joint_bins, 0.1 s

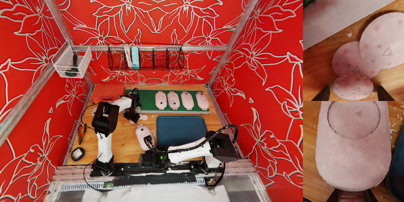R joints 90 99 58 -34 33 63, 92 42 58, 55 23 -81, 39 -92 0, 37. L joints -21 116 79 -55 0 9, 338 176 13, -2 1 -100, -50 -87 0, 65. Camera -150 61 856, 63 -4 -78, -3 -100 2

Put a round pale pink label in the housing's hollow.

128 128 128 128 128 128 68 128 128 128 129 127 127 117
